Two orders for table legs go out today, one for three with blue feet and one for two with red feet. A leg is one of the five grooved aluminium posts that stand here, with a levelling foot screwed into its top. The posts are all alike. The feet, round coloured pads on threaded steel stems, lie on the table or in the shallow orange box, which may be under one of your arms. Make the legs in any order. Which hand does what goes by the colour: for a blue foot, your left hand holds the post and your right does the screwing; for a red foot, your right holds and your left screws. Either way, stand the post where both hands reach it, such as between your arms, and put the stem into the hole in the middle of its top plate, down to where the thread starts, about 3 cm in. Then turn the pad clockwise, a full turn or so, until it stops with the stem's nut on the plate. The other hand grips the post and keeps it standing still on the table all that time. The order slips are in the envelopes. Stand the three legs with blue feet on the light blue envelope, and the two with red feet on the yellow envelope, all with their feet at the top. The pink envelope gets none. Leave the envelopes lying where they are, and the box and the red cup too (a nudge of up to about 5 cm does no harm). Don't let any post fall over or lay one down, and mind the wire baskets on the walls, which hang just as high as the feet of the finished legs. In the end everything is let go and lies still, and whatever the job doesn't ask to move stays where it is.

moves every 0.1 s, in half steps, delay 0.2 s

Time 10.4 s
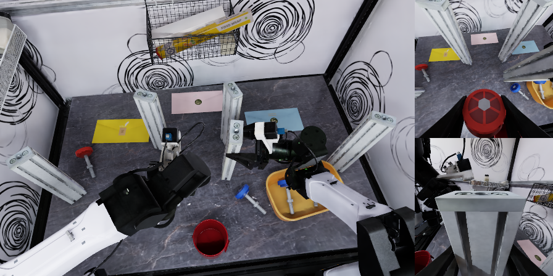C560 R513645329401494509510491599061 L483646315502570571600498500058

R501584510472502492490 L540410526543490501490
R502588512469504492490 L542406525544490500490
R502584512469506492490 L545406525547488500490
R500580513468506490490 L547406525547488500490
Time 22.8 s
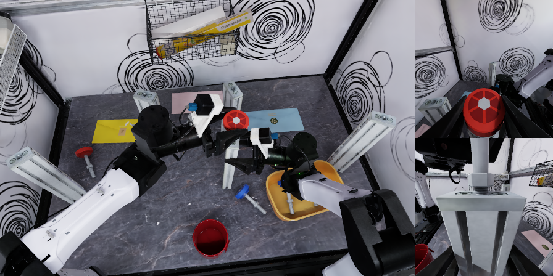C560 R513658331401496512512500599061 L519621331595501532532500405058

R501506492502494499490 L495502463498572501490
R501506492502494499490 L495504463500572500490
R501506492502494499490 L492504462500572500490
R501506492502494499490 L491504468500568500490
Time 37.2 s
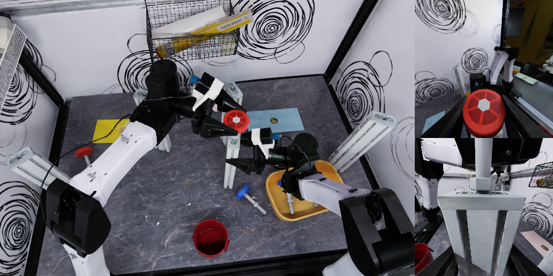C560 R514658331401496511511499599061 L520621329593501464464502407058

R498506494
R499506493 L500500497494502502536
R500506494 L500500497494502502536
R499506493 L501498502502498499525
R498506494 L501498510512494495500
R498506494 L500498513516492494500
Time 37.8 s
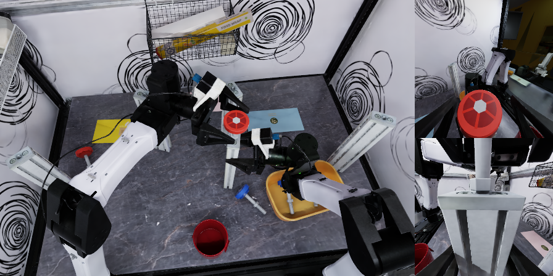C560 R514658331401496511511499599061 L520622327592501460461493408092

R499506493 L500498513516492494500
R499506493 L504496523513476494500
R499506493 L506498535510460497500
R500506494 L504498530506448498500
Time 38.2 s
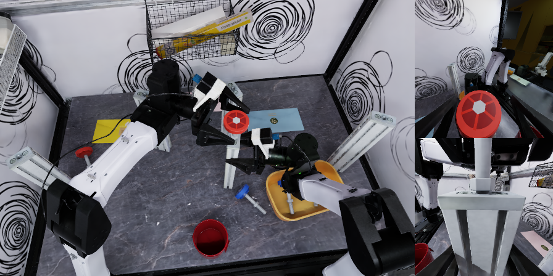C560 R514658331401496511511499599061 L520622327592501460460495408092

R499506493 L499490524506442498500
R498506494 L496486517506440498500
R498506494 L497484515507440496500
R499506493 L499488517505440496500
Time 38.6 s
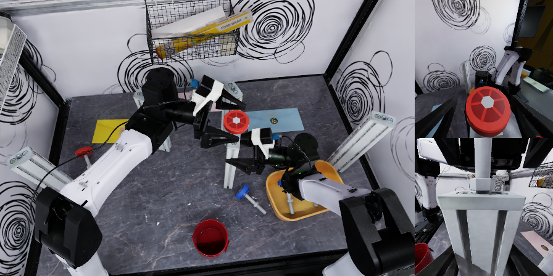C560 R514658331401496511511499599061 L520623331598502483483496402092

R500506494 L498494523503438497500
R500506494 L495498525502436496500
R498506494 L492496525502436496500
R498506494 L489494525502436496500
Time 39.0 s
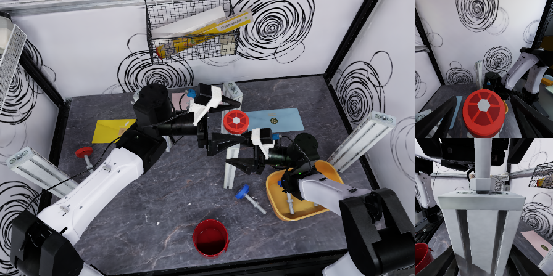C560 R514658331401496511511499599061 L520621331600502510510498400092

R498506494 L487492524502436496500
R500506494 L484492524502434496500
R500506494 L481494524502434496500
R498506494 L478496524502434496500
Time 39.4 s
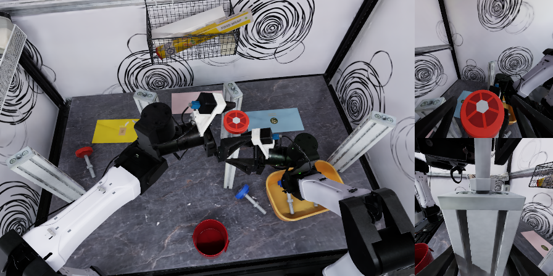C560 R514658331401496511511499599061 L520621331594502533533499406092

R498506494 L474498525499432496500
R498506494 L472500523499432496500
R500506494 L470500523499432496500
R499506493 L468502521499432496500
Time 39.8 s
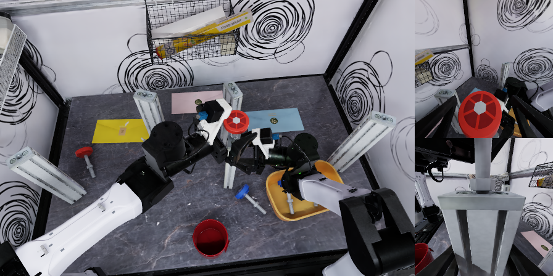C560 R514658331401496511511499599061 L521621332579502561561500421092

R499506493 L464502520499432496500
R498506494 L466502518499430496500
R498506494 L466502518499430496500
R499506493 L470502520500432494500
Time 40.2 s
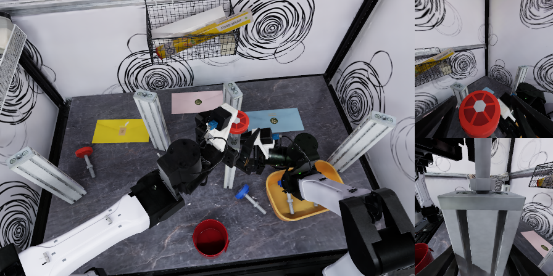C560 R514658331401496511511499599061 L519621332559502581581500441092

R500506494 L471502519500432494500
R500506494 L472502516500432494500
R499506493 L473498512500432494500
R498506494 L472498508500432494500
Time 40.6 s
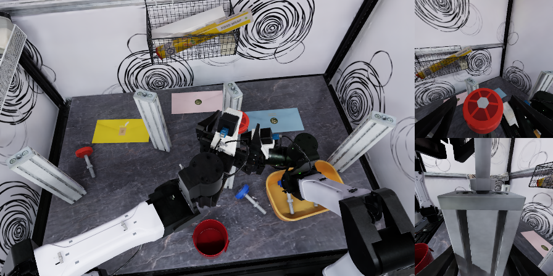C560 R514658331401496511511499599061 L518621333537502593593501463092

R498506494 L473502505500432494500
R500506494 L474508501499434496484
R500506494 L476512499499434498484
R498506494 L483514499499440498491
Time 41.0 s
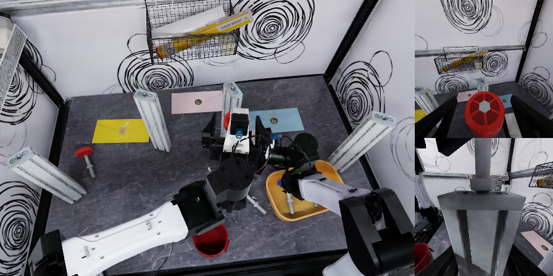C560 R514658331401496511511499599061 L516619333504501600600499496089

R498506494 L492516499498446501500
R498506494 L499518498497452503500
R500506494 L499518498495466504500
R500506494 L497518497497478505500
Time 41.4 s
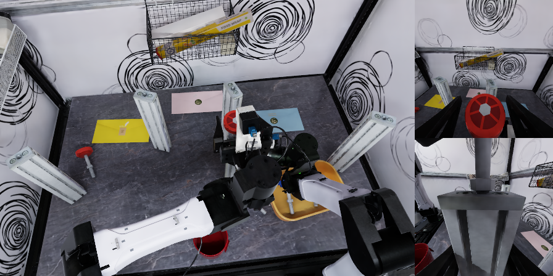C560 R514658331401496511511499599061 L515619334477500597597496523077

R499506493 L496518495497488505500
R498506494 L500520497497492505500
R498506494 L504520499497496505500
R499506493 L507520499497498505500
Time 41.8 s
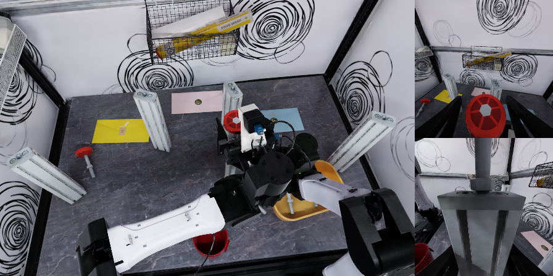C560 R514658331401496511511499599061 L515619334467501594594496533077

R499506493 L508518501
R500506494 L508514501
R498506494 L504506502
R498506494
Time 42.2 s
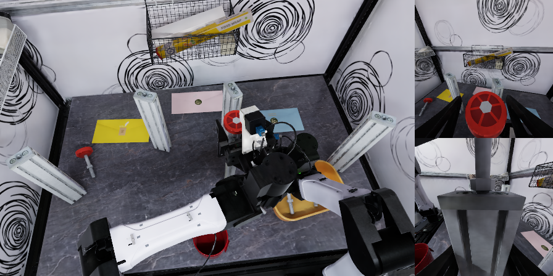C560 R514658331401496511511499599061 L515620334465501594594498535077

R498506494 L499496498
R500506494
R500506494
R500506494
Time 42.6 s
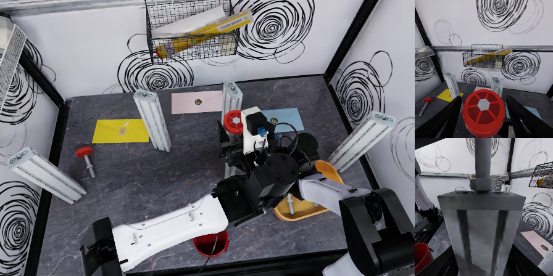C560 R514658331401496511511499599061 L515621334465501594594499535077

R498506494 L500498500500500500462
R498506494 L500498500500500500462
R498506494 L498498501500500500481
R500506494 L500498500500500500482
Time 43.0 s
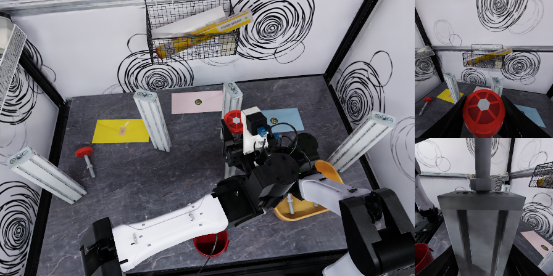C560 R514658331401496511511499599061 L515621334465501594594499535058

R500506494 L500498500500500500482
R498506494 L500498500500500500482
R498506494 L510500502501516502490
R498506494 L522500505501534502490
R499506496 L524500503503550500490
R500506494 L525502502501560502490
R499506496 L526502499503566500490
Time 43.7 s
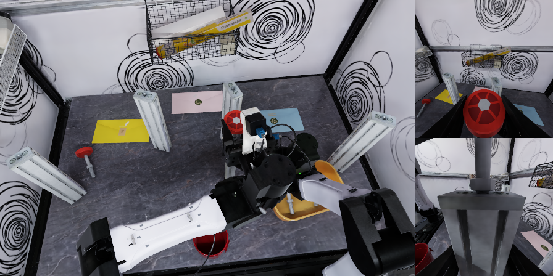C560 R514658331401496511511499599061 L515621334470501595595499530058

R499506496 L526504499501568502490
R498506494 L527502498501570502490
R499506496 L527502495501570502490
R499506496 L529502491501570502490
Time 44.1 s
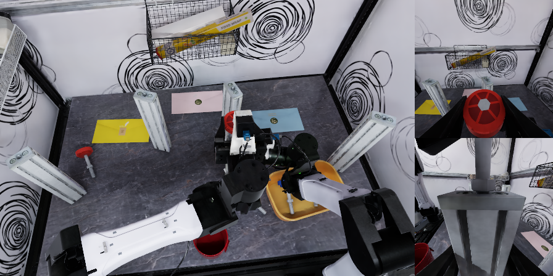C560 R514658330401496511511498599061 L516621334496501600600499504058

R499506496 L529502488503572500490
R499506496 L528502487503572500490
R498506494 L527502482503572500490
R499506493 L526502481503572500490
